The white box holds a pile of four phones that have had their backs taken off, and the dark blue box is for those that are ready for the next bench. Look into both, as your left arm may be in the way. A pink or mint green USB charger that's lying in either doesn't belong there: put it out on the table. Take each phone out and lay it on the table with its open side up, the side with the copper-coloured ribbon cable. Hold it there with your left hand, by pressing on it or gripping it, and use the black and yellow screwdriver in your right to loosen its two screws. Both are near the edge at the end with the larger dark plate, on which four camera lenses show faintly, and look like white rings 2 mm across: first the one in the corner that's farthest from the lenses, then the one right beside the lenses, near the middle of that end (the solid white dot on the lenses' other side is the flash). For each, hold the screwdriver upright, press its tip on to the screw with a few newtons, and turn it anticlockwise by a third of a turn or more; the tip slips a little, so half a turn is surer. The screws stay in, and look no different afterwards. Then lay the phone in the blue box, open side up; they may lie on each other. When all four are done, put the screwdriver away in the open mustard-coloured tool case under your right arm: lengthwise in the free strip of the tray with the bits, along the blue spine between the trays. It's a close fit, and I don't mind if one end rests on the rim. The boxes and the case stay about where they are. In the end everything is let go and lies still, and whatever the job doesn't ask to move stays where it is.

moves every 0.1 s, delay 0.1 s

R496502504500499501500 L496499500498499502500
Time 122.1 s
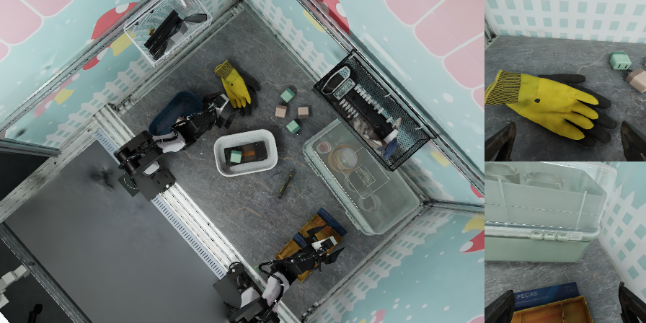C587 R588852203585527546551483416096 L489858330564539566573498432096

R492503509499497502500 L492497499495498503500
R483507517498495504491 L486493498490496506495
R475509526498492506491 L481487499487494508495
R471509530498492507486 L479487500485493509493
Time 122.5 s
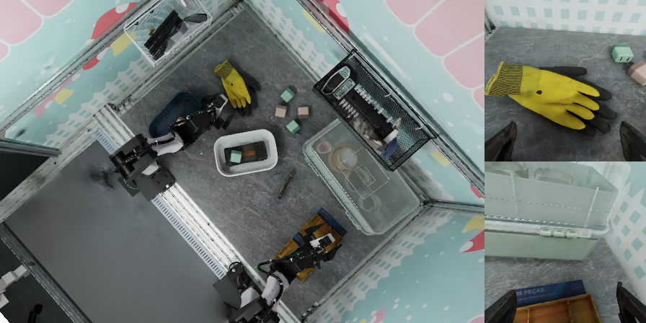C587 R584854207582530549555483418090 L486857329561546565574497433094

R471508529498493508491 L477494498484493511500
R475505527499494507495 L476504495483494512500
R476503528499494507490 L474507493482494513500
R475503529499494507490 L473504492483494512500
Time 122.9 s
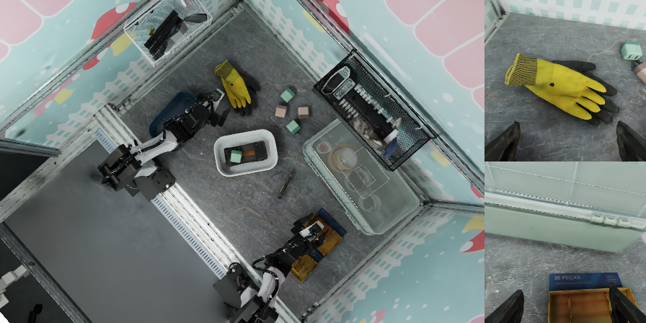C587 R573859217573538557566485426077 L481853330552558562579495438089

R473506530498493507495 L473499491484494510500
R482505520499497505500 L481498492489495507500
R483509519498497506491 L479499490488495507492
R481510522497496507491 L477499489488495507492
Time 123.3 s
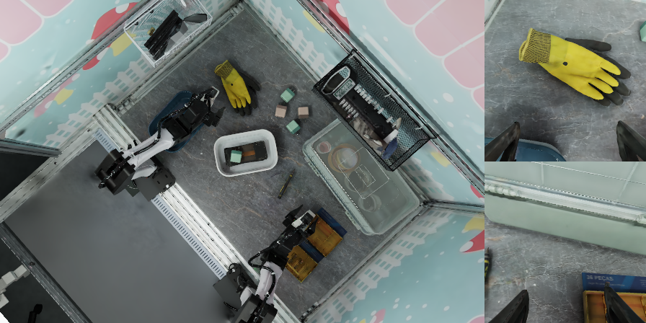C587 R564860225564544563573488433068 L474854328542571556582495444087

R475509530497494507495 L473495489487494508495
R482505522498496505500 L480493492491496505500
R481507521498496506491 L478496489490496506500
R479509522497495507491 L473499485488495507500
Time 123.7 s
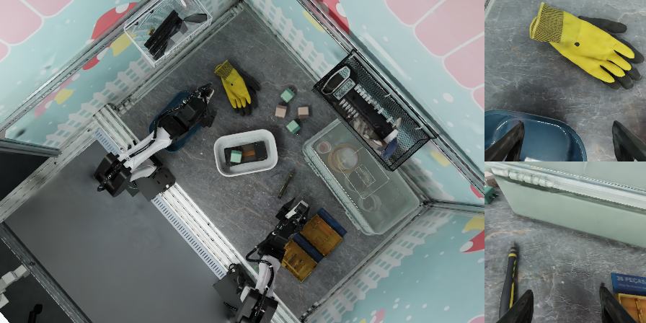C587 R557863233557549566579491439059 L468855326534580550585496448081

R474510529497493507495 L470498484487494507500
R474509529498493507493 L465498481486493508492
R476509525498494507494 L462500478485494509492
R480507521498495506500 L464502478486494509495
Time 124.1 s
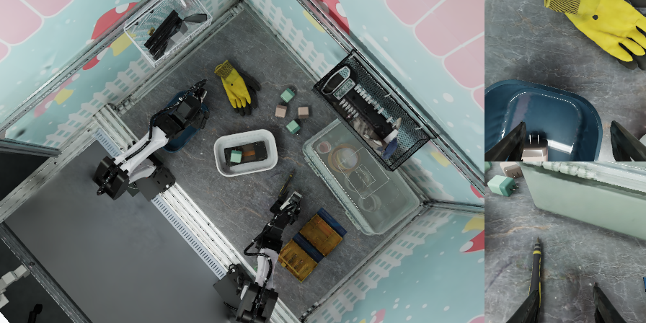C587 R549866241549554568583494445048 L459856323525588541589497454075

R484505516499496505500 L468501479487495508500
R489503512499497504500 L474500481489497506500
R491503509499497504500 L478498484491497505500
R492502509500498503500 L482496487493498504500
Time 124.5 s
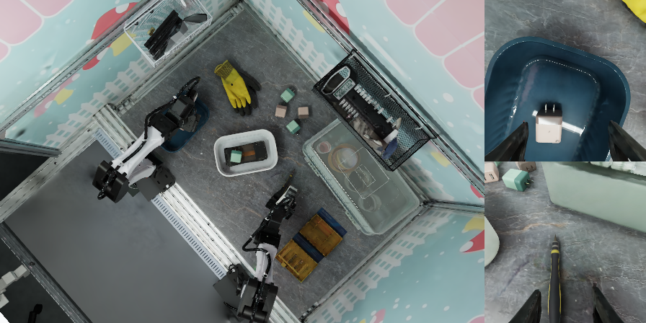C587 R545868245543557569586497449047 L449858318515594531591499460073

R493501508500498502500 L486495489495499503500
R494501507 L491494493497500502500
R496499506 L492494494497500502495
R497498505 L492495495497500502495
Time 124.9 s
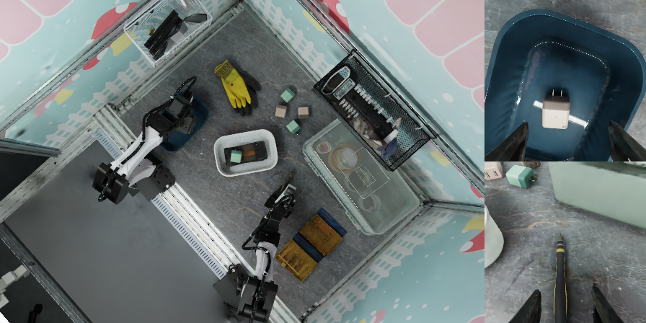C587 R544869246542558570586498450047 L445859315511596526592499462072

R498498505 L491495495497500502500
R497499505 L491495495497500502500
R498499504 L492495495497500502500
R498500502 L494494496
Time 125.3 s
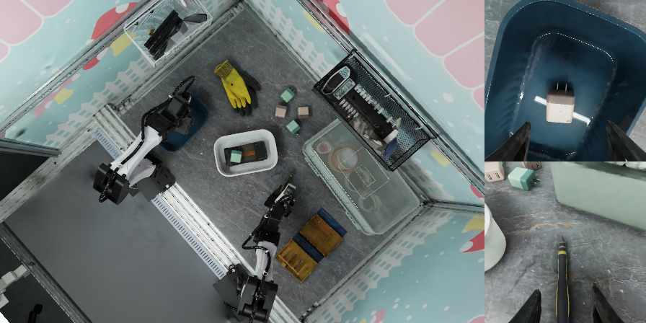C587 R543868247541558570587499450047 L443859314509597523593500463069

L497493497
L498493498
L499493499
L499493499
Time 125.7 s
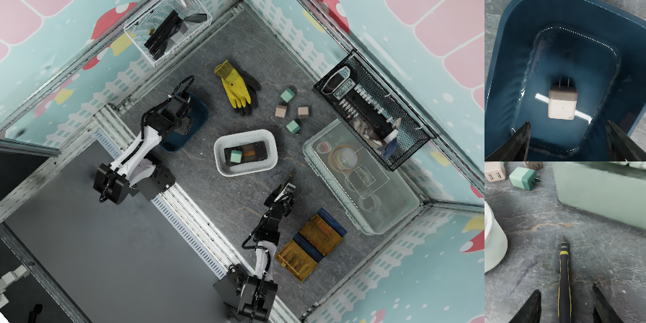C587 R543868247541558570587499450047 L442860313508597522593501463069

L499493500
L499494500
L499496499
hold
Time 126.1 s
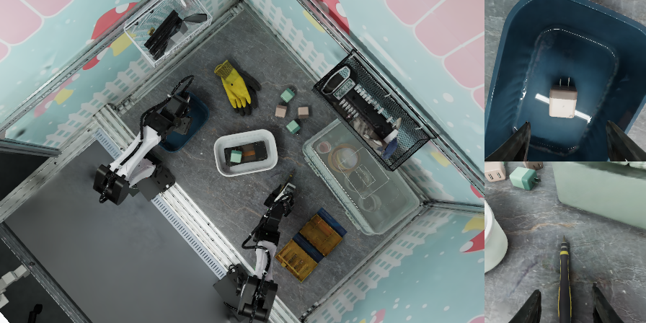C587 R543868247541558570587499450047 L442858313508597522593500463069

hold
hold
hold
hold
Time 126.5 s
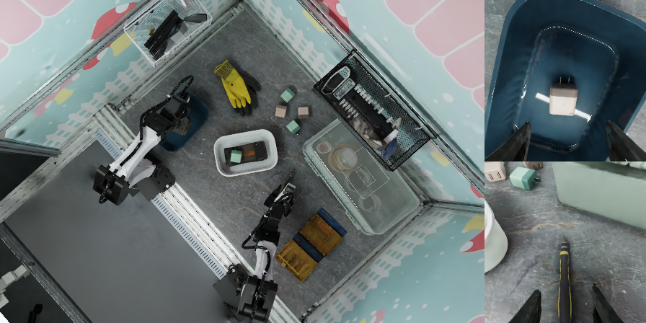C587 R543868247541558570587499450047 L442858313508597521593501462069

R500507501 L500507503501502499500
R500513502500498500500 L499514504501504499500
R500521503 L498526505501506500500
R501521503 L497535503500508500500
R502515502 L499530502500507500500
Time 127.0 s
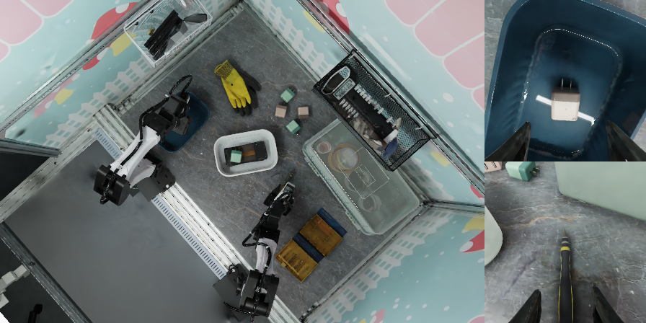C587 R543874248540560569587499451047 L441861313509597522592500460069

R502511500 L501526503500505500500
R502507499503499499500 L503523504501503499500
R502507498 L502524502
R502508496 L500523500
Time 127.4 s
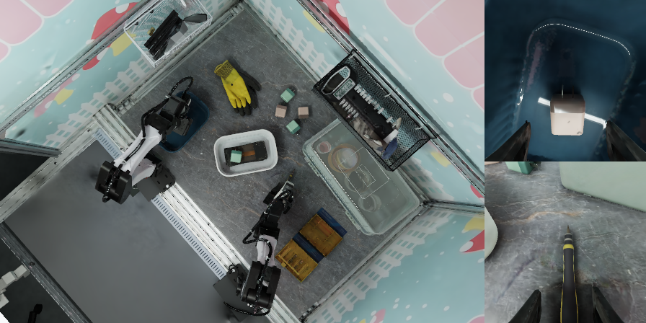C587 R543878249539560570588500452047 L441868314510597521590500456069

R501506496 L501517501
R502506496 L501516501
R502507496 L500516500
R502508495 L499518498
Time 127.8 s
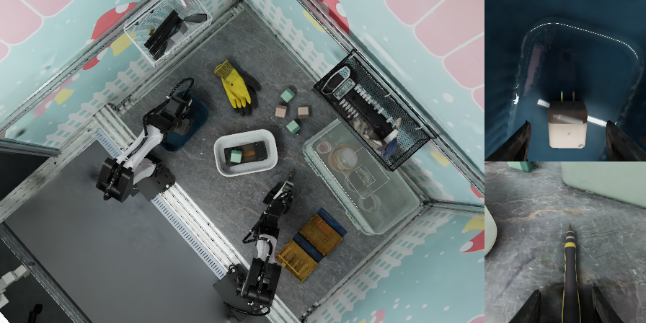C587 R542879250538559571588500452047 L441871315511597522589500455069

R502509495 L498518497
R502508495 L499517497
R502506495 L499514497
R501505494 L499511497
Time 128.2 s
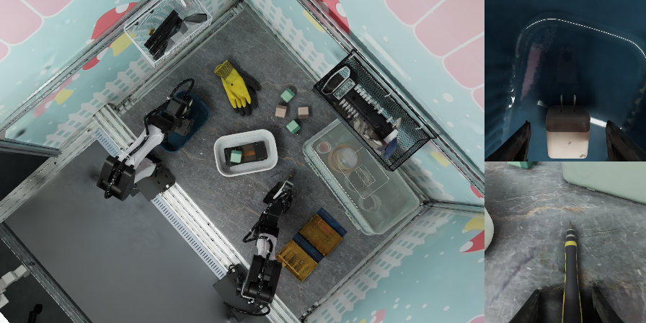C587 R542881250538558572588500452047 L441874315511597522589500455069

R501505493 L499510497
R501505493 L498510496
R502505493 L498510495
R502505493 L497510495
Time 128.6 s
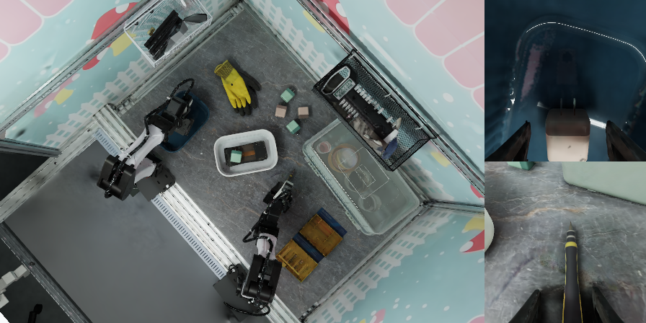C587 R542881250539558572588501452047 L441874315511597523589500455069

R501505493 L498508496
R501505494 L499504498
R501505495
R501505496
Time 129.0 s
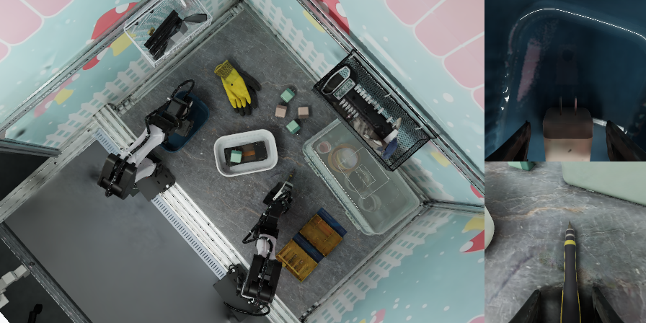C587 R542881249539557573588500453047 L441877314510597521589500455069

R500505496
R500505497
R499504497
R499504497
R499504497
R499504497
R499504497
R499504497
R499504497
R499504497
R499504497
R499504497498500500495 L500500500500500500495
R499504498498500500495 L500500500500500500495
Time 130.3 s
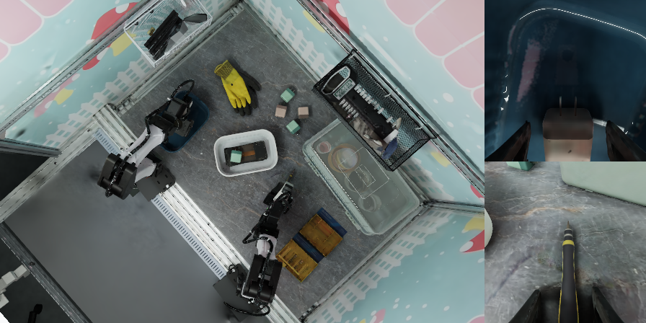C587 R543881249539557572588500453046 L441877314511597521589500455068

R499503498498500500494 L500500500500500500494
R499503498498500500494 L500500500500500500494
R499503498499500500494 L500500500500500500494
R499503498498500500494 L500500500500500500494
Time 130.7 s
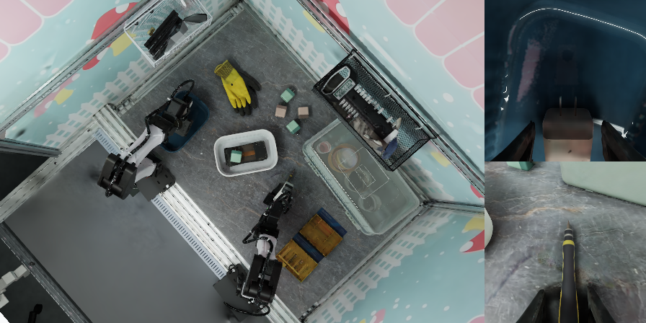C587 R543881249539557572588500453037 L441877314511597521589500455059

R499503498499500500494 L500500500500500500494
R499503498499500500494 L500500500500500500494
R500503498499500500494 L500500500500500500494
R500503498499500500494 L500500500500500500494
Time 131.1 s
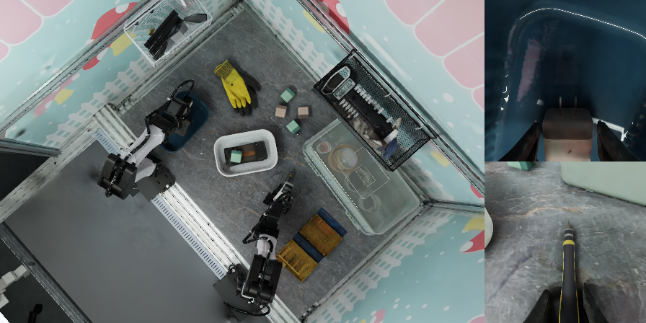C587 R543881249539557573588500453029 L441877314511597521589500455051

R500503498499500500494 L500500500500500500494
R500503498498500500494 L500500500500500500494
R500503498499500500494 L500500500500500500494
R500503498499500500494 L500500500500500500494
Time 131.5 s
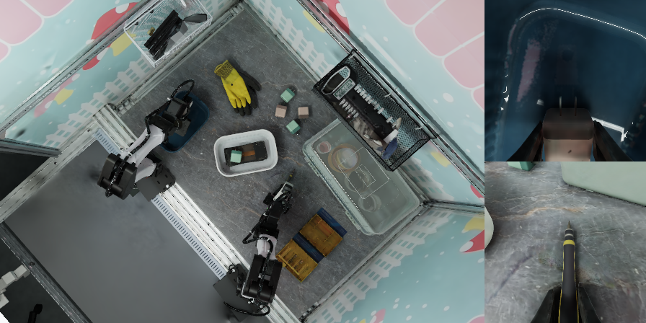C587 R543881249539557573588500453020 L441877314511597521589500455043

R500503498499500500494 L500500500500500500494
R500502499498500500494 L500500500500500500494
R500502499498500500495 L500500500500500500495
R500502499498500500495 L500500500500500500507
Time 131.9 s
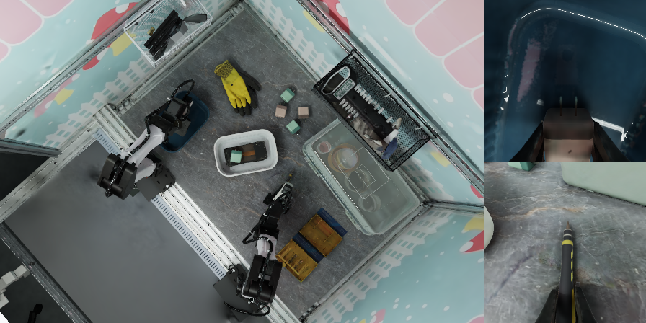C587 R543881249539557573588500453016 L441877314511597521589500455041

R500494499499500500507 L500492500
R500485499 L500485500
R500474498498503504500 L500471500
R501464500499506508500 L502457503
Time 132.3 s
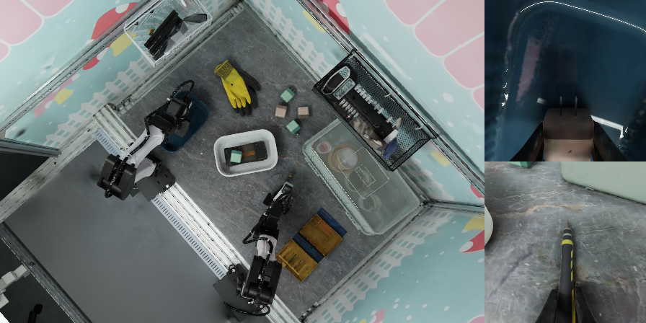C587 R542881248538560571588499453016 L440876313510597520589500455041

R502457505502510513500 L503449504
R504450511507514517500 L501448501
R506443516511517519500 L498453496
R507438520513519520500 L498455492497500502500
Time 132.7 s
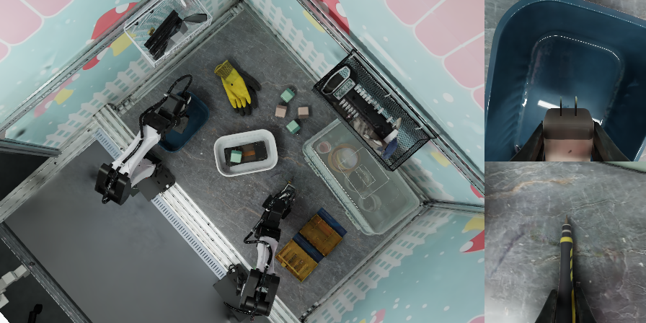C587 R541879242534575557583504445016 L442861316512596523589500455041

R507434523515520520500 L500464485497500502500
R507433525516520519500 L502471480
R506434523516520519500 L507482470
R506436523516520519500 L510489464
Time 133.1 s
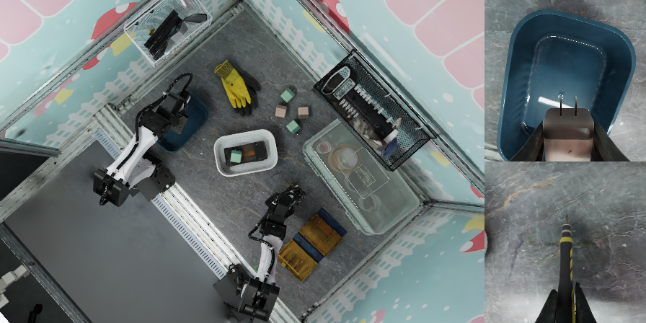C587 R541872241528584546568516429016 L443851312512597521588499453041

R506442523517518517500 L512492461500497501500
R506446524517516515500 L511496460501495501500
R506452525517514513500 L509500461501493502500
R507454527517514512500 L507503462500491503500
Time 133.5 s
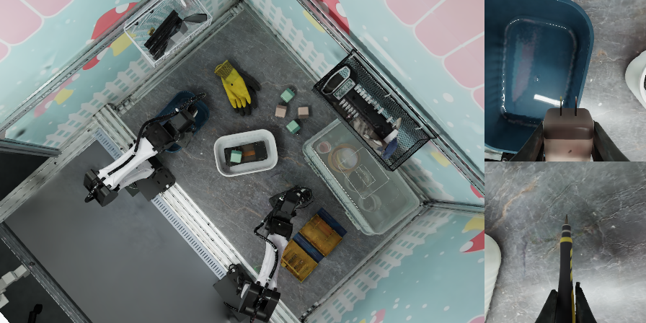C587 R541866240519590539550525417016 L449848298515597519585498448041

R508457529518514511500 L507502464501490503500
R508461530517513511500 L507501467502489502500
R508464530516515513500 L507504469502489502500
R509464531516517515500 L507506471503489502500
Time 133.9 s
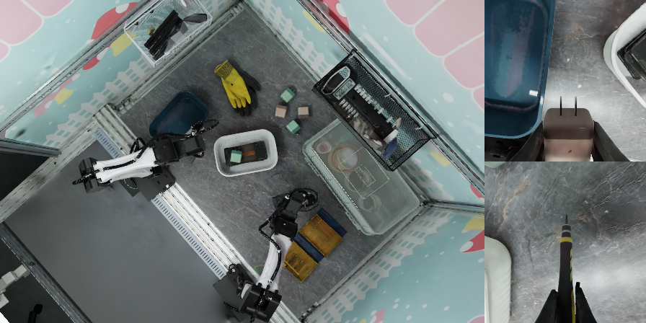C587 R541863239511593536533531411016 L454849284514597518585498447041

R509463531516518516500 L506514478503489502500
R509464530515519517500 L504520485503490501500
R509465530515519517500 L502529495504490500500
R508466529515519517500 L504535500504493499500
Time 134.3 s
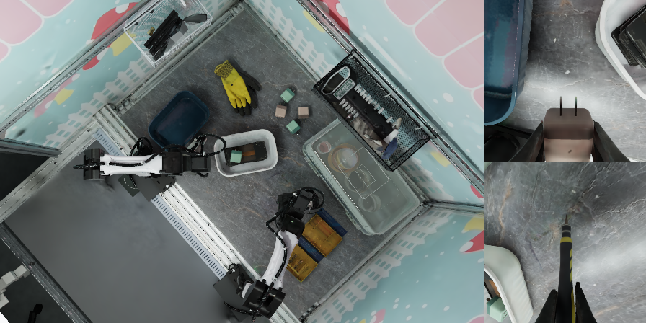C587 R542862239499595532510532406016 L456855274510598517587500450041

R508467529515518517500 L505538503504495498500
R508467529515516515500 L507535505504496497500
R509468530515513511500 L509526505504498496500
R509469529515513510500 L511521505504498495500
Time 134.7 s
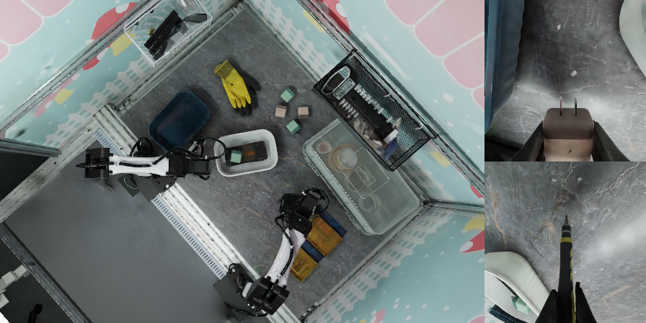C587 R542861239486594531486530406016 L454868274507598518589502454041

R510469529515513509500 L510517505504498496500
R512469529515512508500 L508515505504499497500
R513469530515509504500 L506510505504499498500
R512470530515509504500 L505508505504499498500
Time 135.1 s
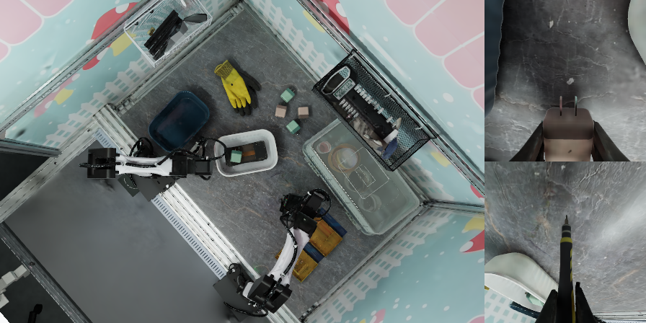C587 R541860238478592532470525408016 L455874274509598518589500454041

R512470530515509504500 L504507505504499498500
R513471529515509505500 L502508505504499499500
R514471529515509505500 L502508505504499500500
R513471529515507501500 L502505505504499500500
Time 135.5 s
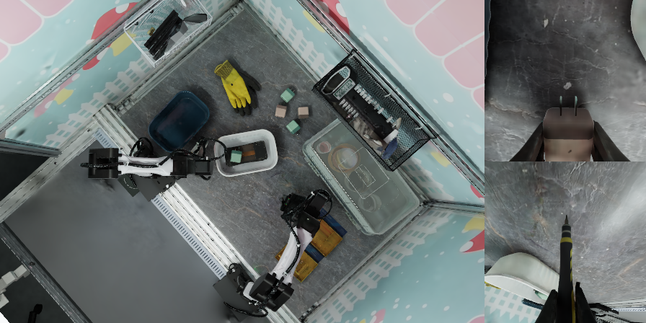C587 R541860239472590533460520411016 L456877274510598518589499454041

R512471528515510505500 L502502505504499500500
R512471528514513509500 L501501505504499500500
R514471527513516513500 L501501505504499500500
R514472527513518515500 L500501505504499501500
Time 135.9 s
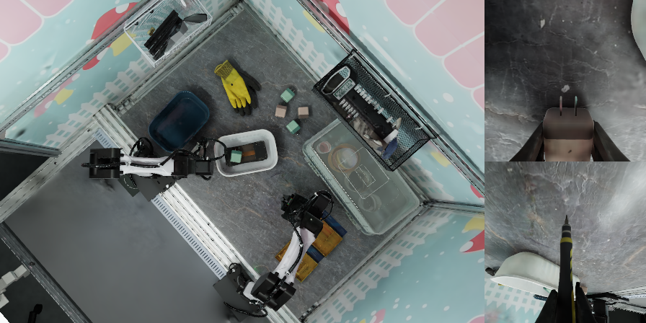C587 R541859239465587535449514415016 L457877274511598518589498454041

R512471526513518516500 L499501505504499501500
R511470526513518517500 L499501504503499501500
R510472525512517516500 L499500503503499501500
R510473524512516514500 L498500502
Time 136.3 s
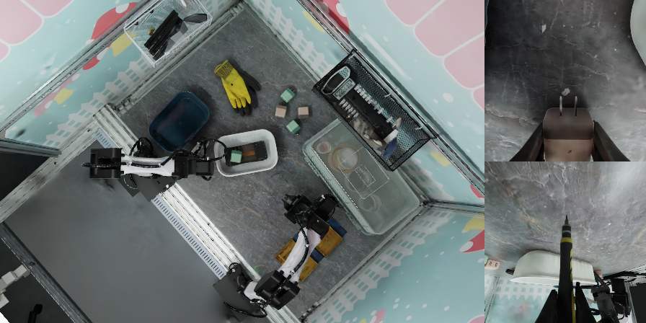C587 R542859239456580541433501426016 L457878275511597520589499455041

R510473524513512510500 L498500502
R510475523513510507500 L498500502
R511477522513506502500 L498500501
R511479522513504499500
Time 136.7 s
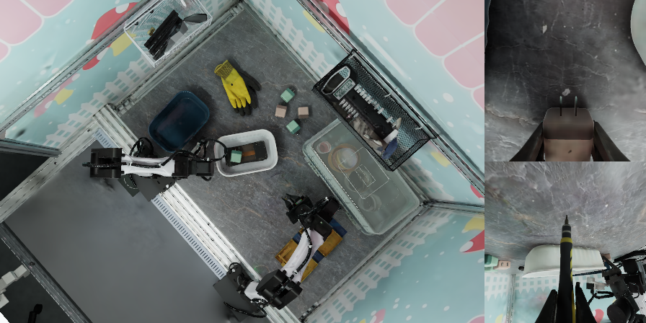C587 R542857239450574545425489435016 L457878275511597521589500455041

R511479521513502497500
R512479521514502496500
R512479521514502495500
R512480521514501495500
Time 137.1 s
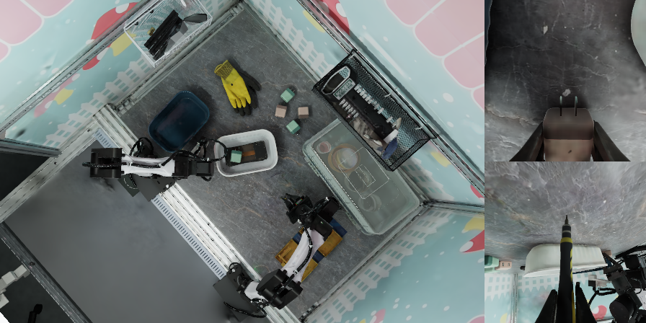C587 R542857240449573546424487437016 L457878275511597521589500455041

R512481519513501494500
R511483516511500494500
R510485513509500494500
R508487510507500495500
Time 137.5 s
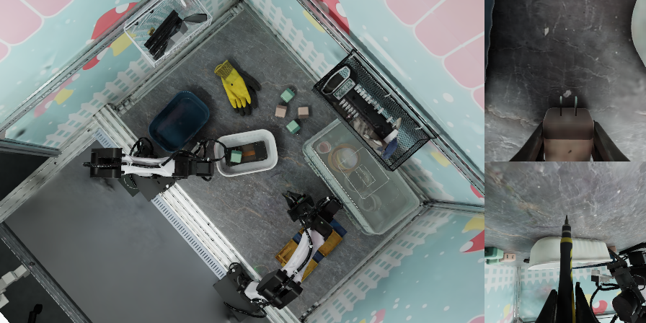C587 R543855243450570551423492437016 L457878275511597522589500455041

R504491505504500496500
R502493502502500498500
R501496500
hold
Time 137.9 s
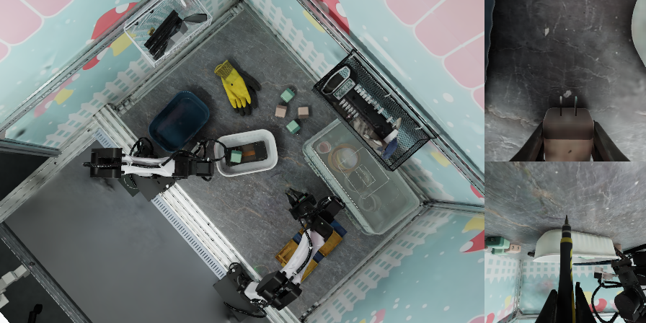C587 R545852245453569555423497437016 L457878275511597522589500455041

hold
hold
hold
hold
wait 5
